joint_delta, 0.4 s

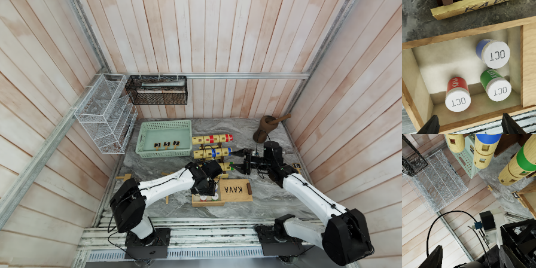R joints 17 67 41 -2 -49 100, 276 -91 231, 34 89 -30, -59 -5 -81, 57. L joints -56 92 67 -55 1 -47, 175 36 104, 10 -17 -98, -18 -97 15, 62. Camera -118 62 904, 63 -1 -77, -2 -100 0

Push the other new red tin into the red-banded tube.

R500500500500500500501 L495489475491495472501
